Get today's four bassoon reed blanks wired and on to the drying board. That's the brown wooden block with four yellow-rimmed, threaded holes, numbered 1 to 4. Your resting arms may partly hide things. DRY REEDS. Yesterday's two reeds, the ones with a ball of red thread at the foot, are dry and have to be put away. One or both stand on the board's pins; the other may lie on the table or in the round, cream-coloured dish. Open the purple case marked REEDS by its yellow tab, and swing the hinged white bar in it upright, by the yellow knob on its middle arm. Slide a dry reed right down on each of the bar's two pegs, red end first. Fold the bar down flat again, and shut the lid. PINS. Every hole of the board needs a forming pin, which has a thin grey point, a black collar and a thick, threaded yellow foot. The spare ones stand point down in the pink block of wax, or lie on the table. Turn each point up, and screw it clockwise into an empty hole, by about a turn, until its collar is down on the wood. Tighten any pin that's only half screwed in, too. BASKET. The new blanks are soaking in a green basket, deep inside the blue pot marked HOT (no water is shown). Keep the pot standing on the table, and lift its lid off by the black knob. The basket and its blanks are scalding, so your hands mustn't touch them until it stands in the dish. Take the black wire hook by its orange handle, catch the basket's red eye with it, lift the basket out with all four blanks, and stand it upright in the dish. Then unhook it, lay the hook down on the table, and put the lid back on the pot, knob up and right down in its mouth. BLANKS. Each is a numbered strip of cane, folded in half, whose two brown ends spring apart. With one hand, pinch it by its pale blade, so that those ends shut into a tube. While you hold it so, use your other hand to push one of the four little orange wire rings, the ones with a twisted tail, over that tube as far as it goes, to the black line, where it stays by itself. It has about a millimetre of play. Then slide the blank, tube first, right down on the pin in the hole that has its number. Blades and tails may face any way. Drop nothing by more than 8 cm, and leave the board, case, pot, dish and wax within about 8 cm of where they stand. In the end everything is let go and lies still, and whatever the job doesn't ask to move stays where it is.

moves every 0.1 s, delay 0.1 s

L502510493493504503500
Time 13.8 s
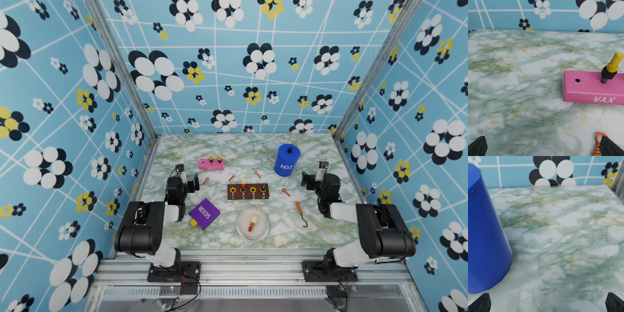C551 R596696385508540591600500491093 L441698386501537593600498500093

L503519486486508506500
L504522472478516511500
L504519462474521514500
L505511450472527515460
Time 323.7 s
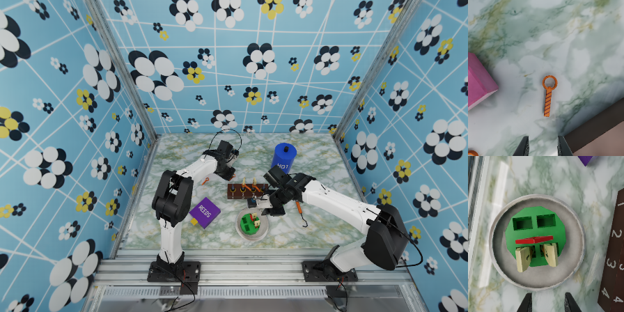C551 R527691334459591498482494598027 L491706389521593531580502440024

R502506483494492497500 L506507502502507497500
R504504486494495497500 L507505502502505497500
R505504487494497498500 L506505502501503497500
R505505487494498498500 L505505501500502497500
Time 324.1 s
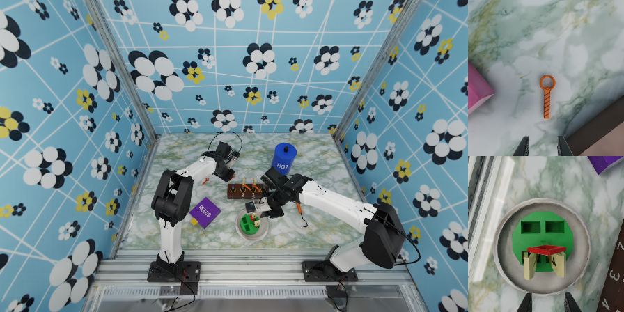C551 R526691333459591496474492596027 L491707390523592531576502435024

R505505487493498497500 L505505500500502497500
R505505488494498497500 L504505500500502498500
R504505490495499498500 L502505500
R502502494497499499500 L501503500
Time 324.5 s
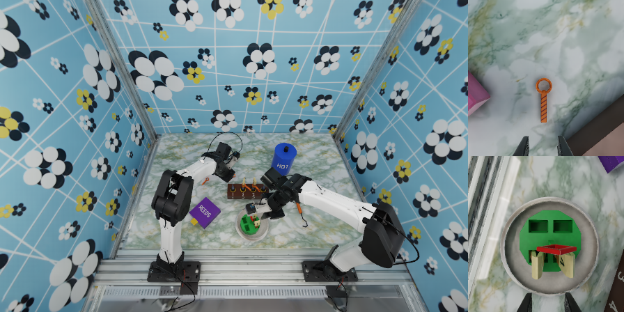C551 R527692331461592492473497596027 L492708390525592531575501434024

R501501497
R501501498
hold
hold
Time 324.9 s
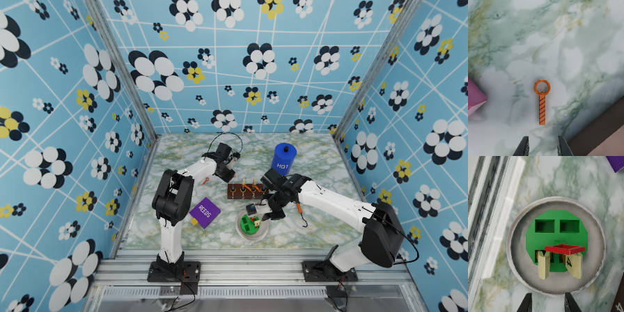C551 R527692329461592490472499596027 L492708390526592530575501434024

hold
R498503501501501500500 L500501501
R496504502501502501500 L501502503
R494510501 L502506505500499499500
R492514501501503501500 L503510507
R491517501501503501500 L504512509
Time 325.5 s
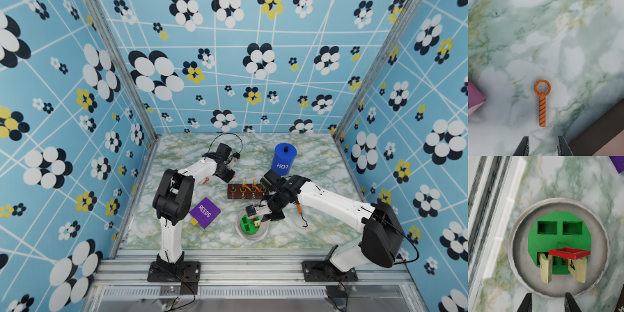C551 R526694328461592489471499596027 L492710390526592530575500434024

R490518502501504501500 L504513509
R490518503502503501500 L505512509
R490517504502503501500 L506511509
R491516504502503501500 L506509508
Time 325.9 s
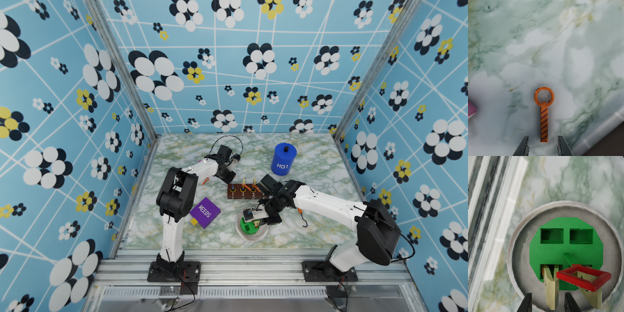C551 R524699326462592488472500596027 L493715391526592529575500434024

R493514504502503501500 L506508507
R496511504502503500500 L505505505
R497508504 L504503504500499500500
R498505504 L504501503
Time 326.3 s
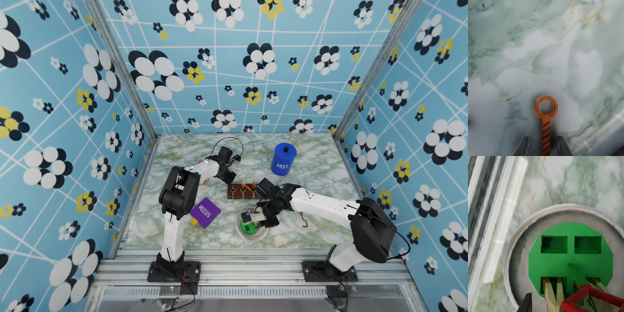C551 R523703326461591488472501596027 L494718393526592530575500434024

R499504504 L504500502
R500503505 L504498502
R500503505 L503498502
R501503505 L503498502
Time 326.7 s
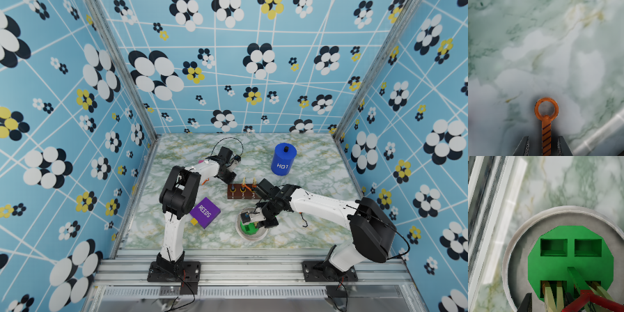C551 R522704326461591488472500596027 L494719393526592530575500434024

R501503505 L502498502
R501502503501501499473 L501498501500500500476
R501501503500501499473 L501498501501500500476
R501500502500500499490 L500498500501500500491
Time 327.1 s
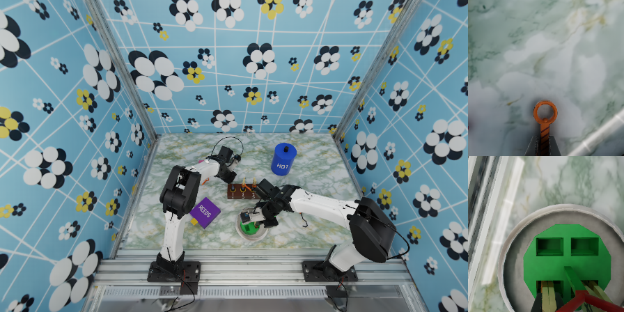C551 R522704326461592490474499596009 L494719393526592530576500434008

R500500501500500500492 L500499500501500500495
R500500501500500500492 L500499500501500500495
R500500501500500500492 L500499500501500500495
hold
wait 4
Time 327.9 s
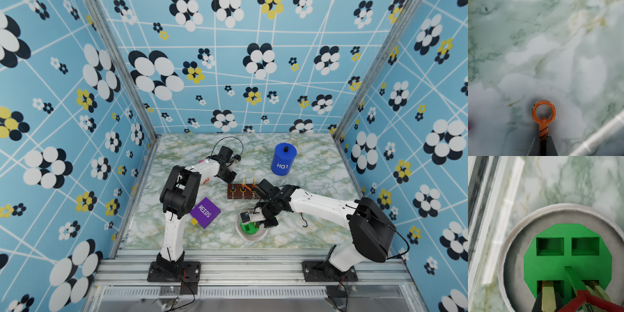C551 R522704326461592490474500597009 L494719394526592530576500435006

hold
hold
hold
hold
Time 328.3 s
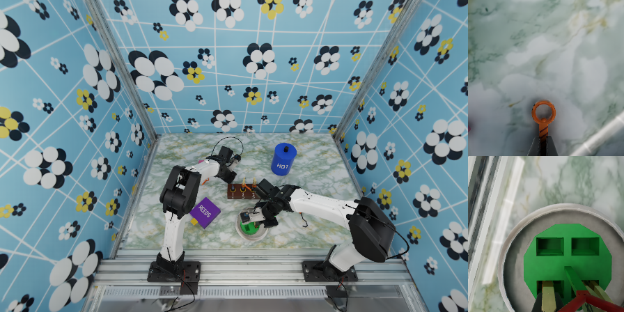C551 R522704326461592490474500597009 L494719394526592531576500435006

hold
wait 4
R502497499499500499492 L500497497498500500495
R504495497498500498492 L499495496
R504486496 L498487495495495497495
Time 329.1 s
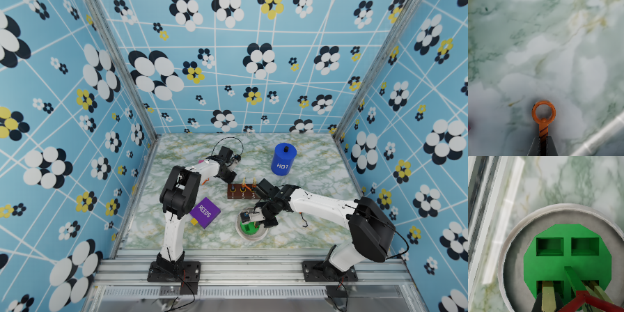C551 R522704327461592490474500597009 L494719393526592530576500435006

R504477495 L498478495494490494495
R504466498500500501492 L498461495490480486495
R504459501501500503492 L498446498489472480495
R510458510506502511492 L502433495485465473495
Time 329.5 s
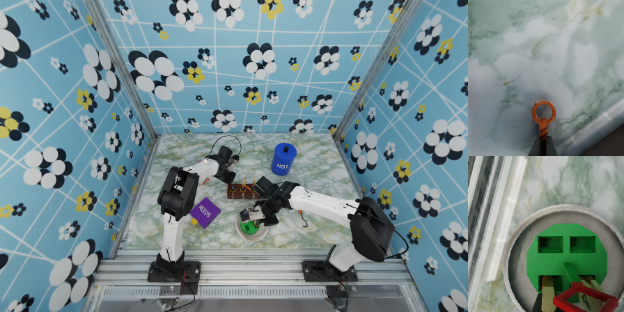C551 R522700327463592488474502596009 L493715389527593525582492443006

R515461517510503518492 L503428490481460469495
R521468525517502528492 L510429478474459467495
R519474530523499536492 L515432468469460466495
R510471532533493541492 L520434459464463466495
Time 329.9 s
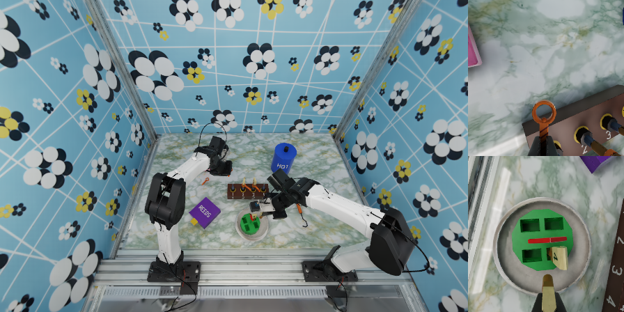C551 R530692333450586501482489598009 L494695385542588523590462481006

R498463532542487543492 L522435453461465467495
R487450525550481541492 L522436448458468469495
R483440518555477539492 L523436444455470471495
R482432508558475534492 L522438443454474473495
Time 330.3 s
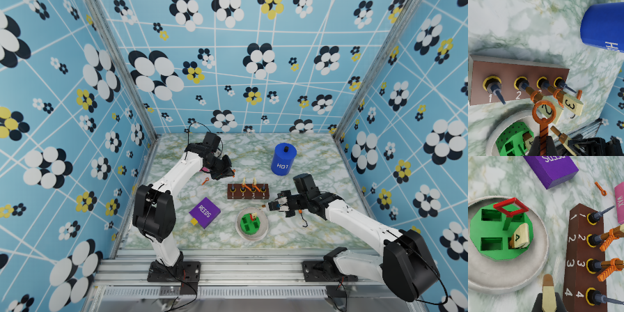C551 R535690342424561521487454588009 L499676371561578511574439529006

R485427500560474531492 L523441441454478476495
R488425489562474526492 L522451449461483480495
R491426482562476523492 L520460457468487484495
R493434477557479519492 L518475470479492490495
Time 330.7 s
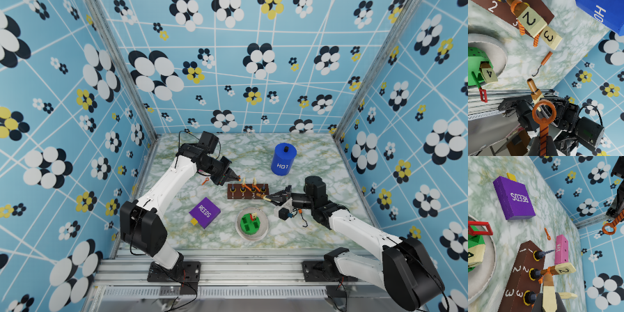C551 R531676344407526525490415552009 L505660354575566499550443565006

R494442477551482516492 L516487480486495494495
R493456483539487511492 L514494489492498496495
R492469488528491508492 L512497494495499497495
R491482494516495505492 L509496497498500497495
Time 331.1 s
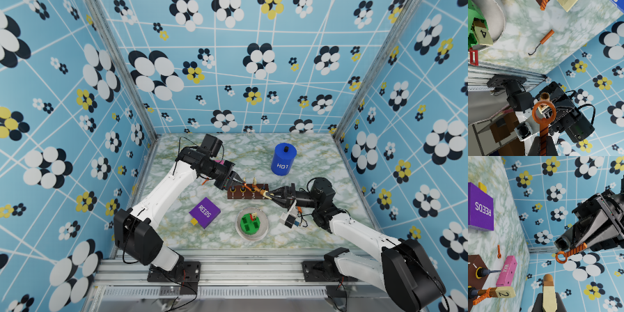C551 R529663340402504517498401511009 L509656347578562494544451575006

R491488497509497503492 L507495498
R493489497507498502492 L505495500
R495487498506499502492 L503495501
R497486498506499503492 L503495502
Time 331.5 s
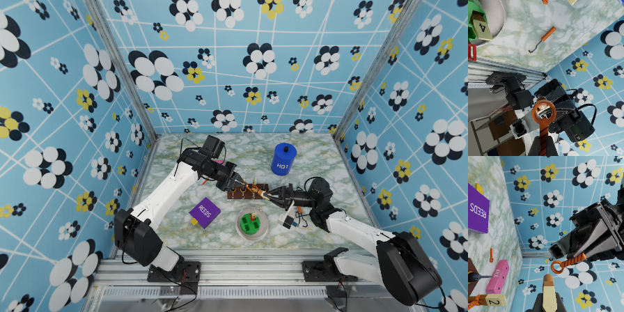C551 R527663340401503514498400506009 L510656346579561493544452576006

R498487499506499503492 L503495501
R499488499505500502492 L502495502
R499487498505500502492 L502496501
R499486498505500502492 L502496501
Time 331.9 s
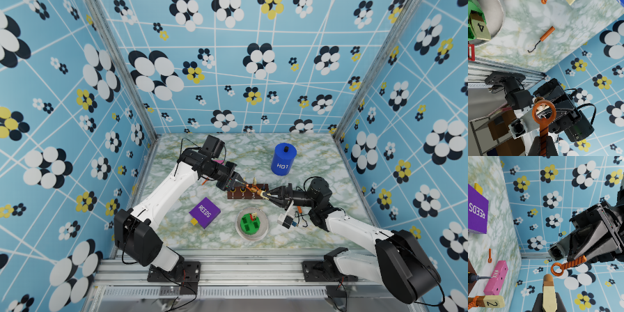C551 R526663340401502513499400505009 L511656346579561494544452576006

R500488498505500502492 L501497501
R500491499504500502492 L501498501
R500495500 L501498501
R500497500
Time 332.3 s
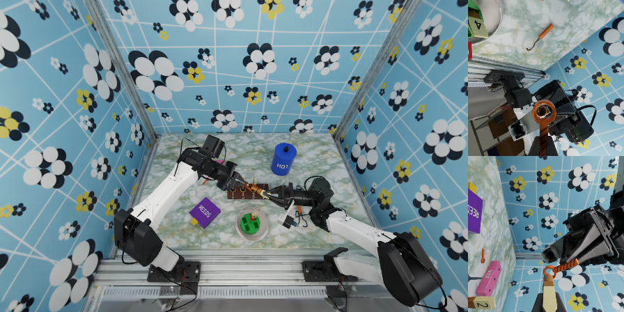C551 R526660339401500513500400501009 L511655346580560493543451576006

hold
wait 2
L501498500
L502498498
L504499497
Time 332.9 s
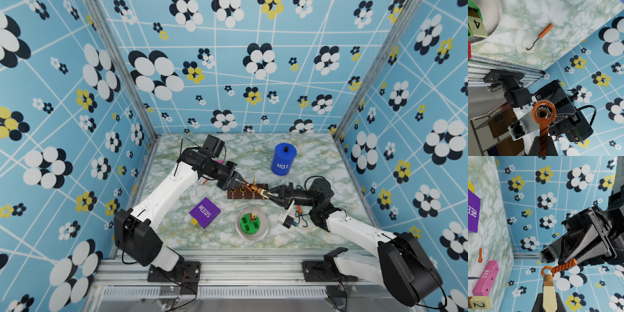C551 R526660339401499513501400500009 L511655346580560493543451576006

L505499496
L505499496
L505500497
L504500497
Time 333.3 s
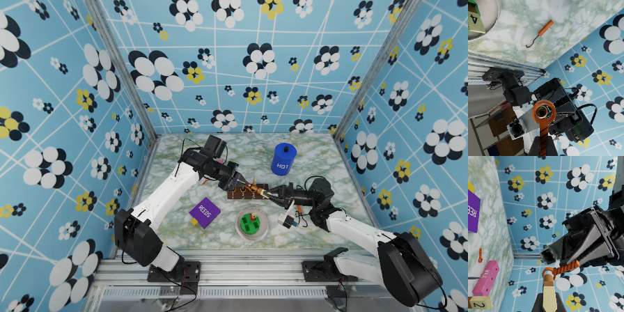C551 R526659339401499513501400500009 L513654345580559492543451576006

L504501497
L503502497
L502502498
L501504499
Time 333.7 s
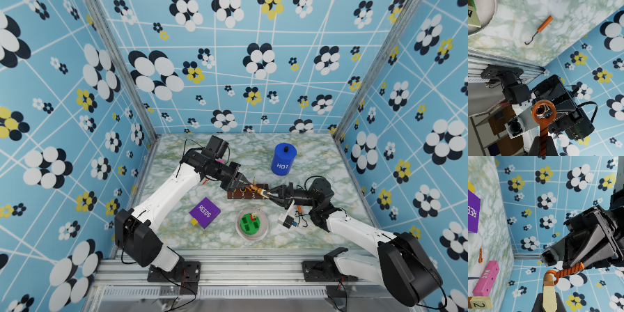C551 R526659339401499513501400500009 L515654344581558492543451575006

L501506499
L501507499501498502495
L501508499500498503495
L501507498
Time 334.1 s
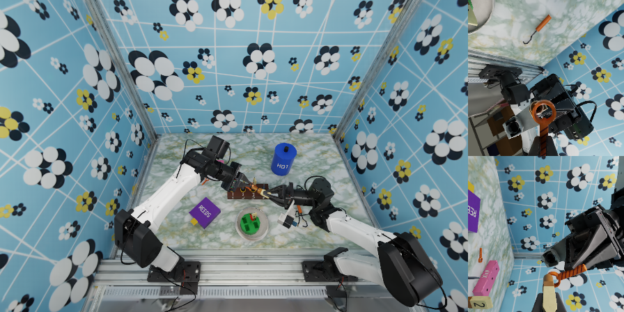C551 R526659339401499513501400501009 L515653344581558493543450575006

L502508497
L503507496
L504506496
L506506494
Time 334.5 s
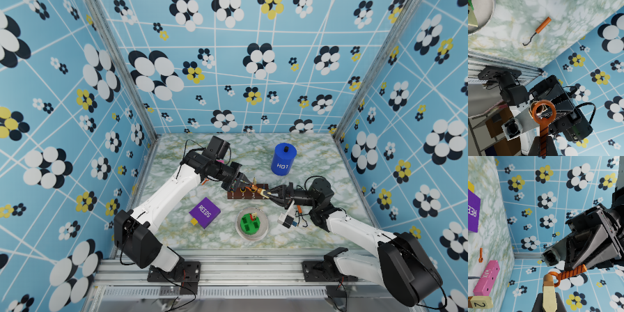C551 R526660339401500513501400501009 L516653344580559494542451576006

L507505493
L507505493
L500500500500500500495
hold
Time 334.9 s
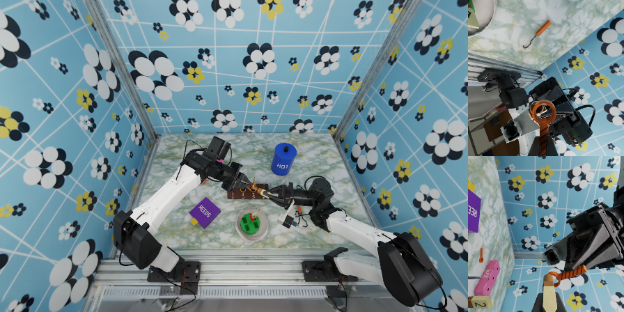C551 R526660339401500513500400501009 L516654344579561496542451577006

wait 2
L499500499
L497500499
L493501500499503500495
L489502500499504499495
L485504503499504499495
L483508506498503500495
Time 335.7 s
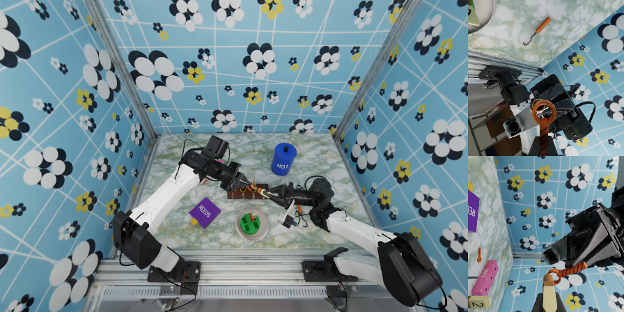C551 R526659339401499513501400500009 L514653344581559494542450576006

L487509506498502501495
L491509505
L497506501
R500502500 L502504499
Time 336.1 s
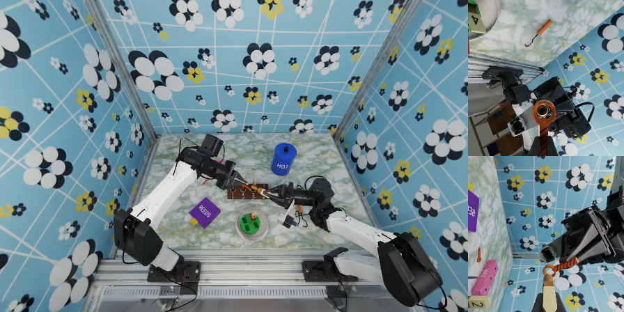C551 R526659339401499513501400500009 L511654346581558492543451576006

L503504498
L503505498
L502505498
L502505499
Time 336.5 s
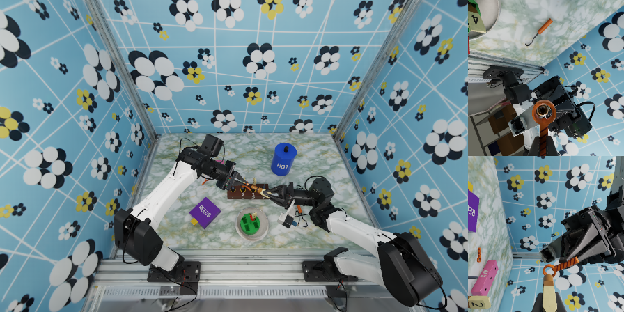C551 R526659339401499513501400500009 L511654346581558491543451575006

L501505500
L500505500
L500505500
L500505500
L500505500
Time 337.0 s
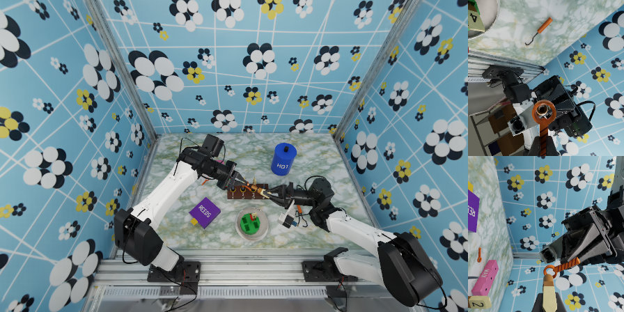C551 R526659339401499513501400500009 L511654345581558491543451575006

L499505501
L499505501
L499505501
L499504501
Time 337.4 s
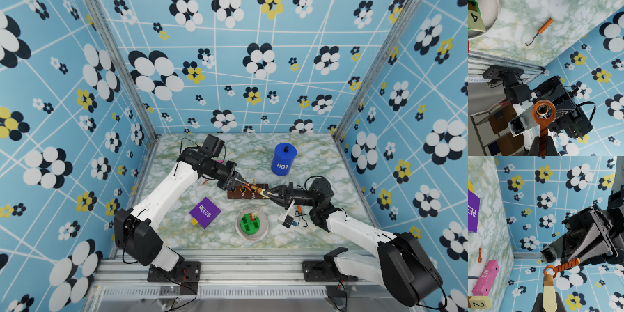C551 R526659339401499513501400500009 L512654345581558491543451576006

L499504500
L499503500
L500502500
hold
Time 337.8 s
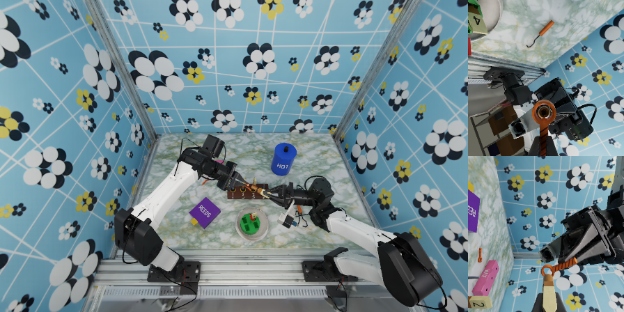C551 R526659339401499513501400500009 L511655345580559492543452576006

hold
L502500499
L503499499
L504499498
L505499498
L505499498
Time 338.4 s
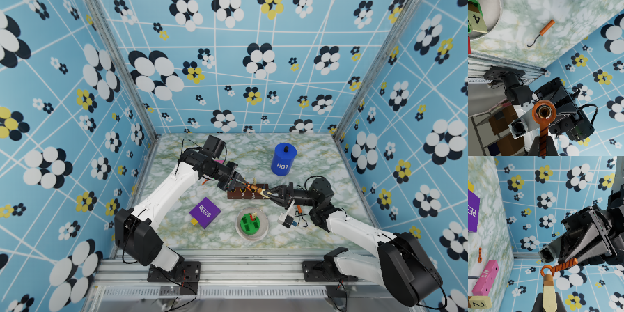C551 R526659339401499513501400500009 L512655345580559491544452576006

L505499498
L504500498
L504499498
L504499498
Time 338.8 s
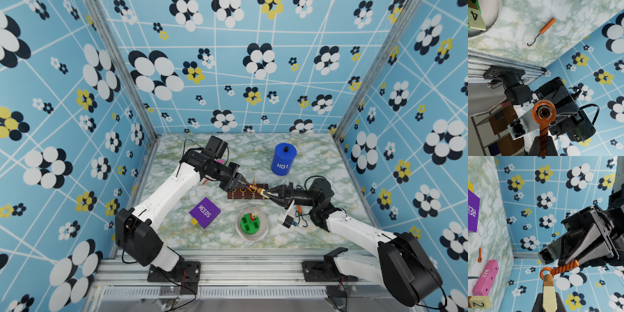C551 R526659339401499513501400500009 L514655344580559491544452576006

L503498499
L503498499
L503498499
L503499499
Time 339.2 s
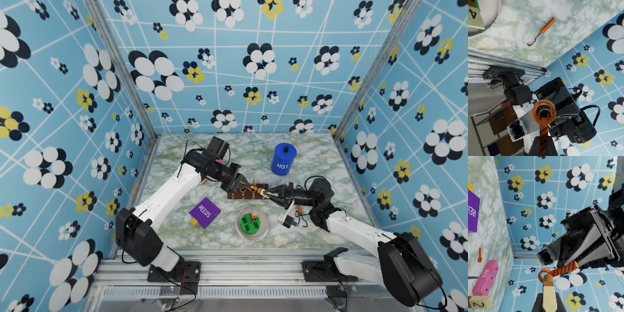C551 R526659339401499513501400500009 L515655344580559491544453576006

L504499498
L505498498
L505497497
L506496496
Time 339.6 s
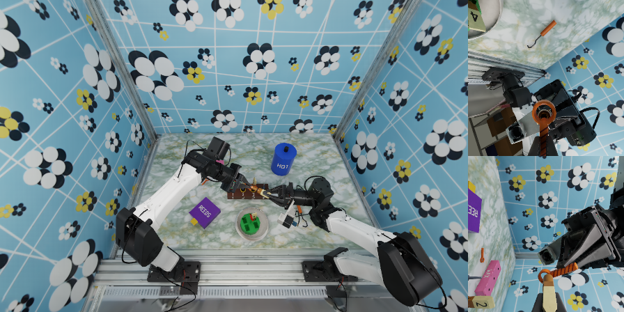C551 R526660340401500513500400502009 L515656344579560492543453577006

R500498499 L507495494502502498495
R500498499 L509495493502502498495
R500497499 L500500500500500500495
R499496499 L500500500
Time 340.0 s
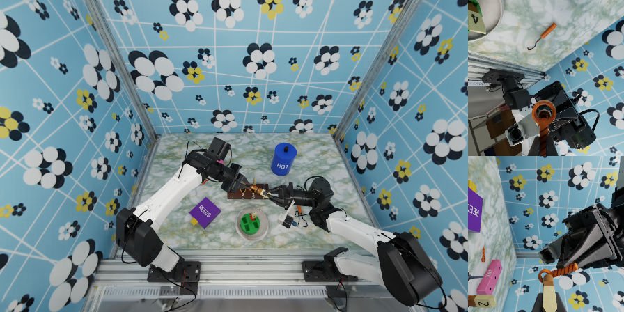C551 R526660340401500514500400502009 L515657344579561493543454577006

R499496499
R499496499
R499496499 L498500498
R499496499 L496500498499502500495
R499497499 L490498500498503499495
R500497500 L486495501498504499495
